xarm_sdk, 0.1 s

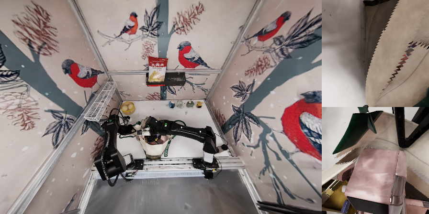R 184 172 201, 17 62 -77, 94 15 32, 90. L 220 280 174, 25 -53 -81, -5 -84 54, 10. Camera -120 59 884, 65 -1 -76, -2 -100 0
right.set_servo_cartesian([183.9, 171.6, 201.1, 157.6, -33.6, 111.7])
right.set_gripper_position(838)
left.set_servo_cartesian([220.2, 280.4, 173.9, 146.3, -13.9, 5.7])
left.set_gripper_position(97)

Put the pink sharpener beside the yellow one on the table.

right.set_servo_cartesian([189.1, 185.6, 170.6, 158.2, -32.9, 111.4])
right.set_gripper_position(850)
left.set_servo_cartesian([220.0, 280.5, 173.7, 146.4, -13.8, 5.7])
left.set_gripper_position(46)
